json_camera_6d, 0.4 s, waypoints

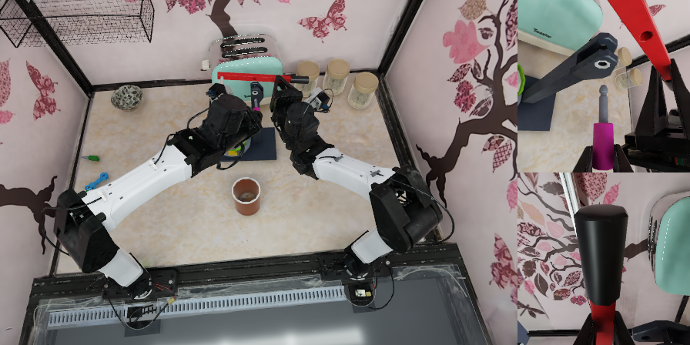R 53 -238 799, -20 -90 40, -11 42 90, 16. L -8 -144 789, 45 -45 77, 70 -37 -62, 15. Camera 915, -1 -45 -89
{"right": {"position": [0.053, -0.238, 0.799], "rotation": [0.973, -0.141, 0.183, -0.108, 0.423, 0.900], "gripper": 0.016}, "left": {"position": [-0.008, -0.144, 0.789], "rotation": [-0.560, -0.816, -0.144, 0.695, -0.368, -0.617], "gripper": 0.015}}

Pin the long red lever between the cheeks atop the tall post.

{"right": {"position": [0.053, -0.235, 0.812], "rotation": [0.974, -0.137, 0.183, -0.110, 0.421, 0.900], "gripper": 0.000}, "left": {"position": [-0.008, -0.144, 0.789], "rotation": [-0.560, -0.816, -0.144, 0.695, -0.368, -0.617], "gripper": 0.000}}
